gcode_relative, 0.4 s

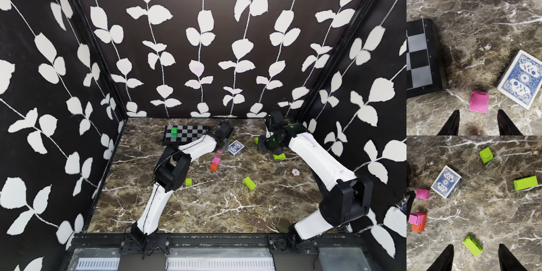R 355 -213 199, 39 2 -92, -19 -98 -10, 51. L 466 -25 79, 55 -15 -82, -24 -97 2, 44. Camera -136 81 884, 64 -1 -77, 0 -100 2

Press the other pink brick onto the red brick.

T1 G91 G1 X0.0 Y0.0 Z0.0 A0.0 B0.0 C0.0 S51.6
T2 G91 G1 X-1.5 Y-3.4 Z-9.2 A0.3 B0.2 C-0.4 S43.6
